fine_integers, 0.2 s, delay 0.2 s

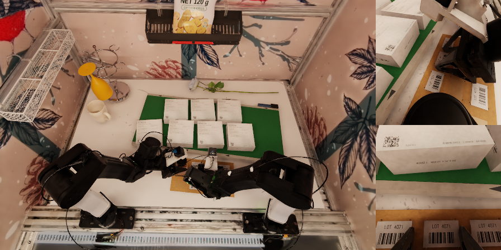R 220 -83 22, 74 -6 -67, -8 -100 0, 54. L 208 31 65, 20 -84 -51, -97 -23 0, 43. Camera -128 10 886, 54 1 -84, 3 -100 1
21991,-8251,2210,28436,-1080,12530,5410,20796,3058,6475,18064,-14268,10214,4306

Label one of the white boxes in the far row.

21753,-8942,1498,28363,-887,12298,5360,20614,3243,6096,18240,-14265,9956,38
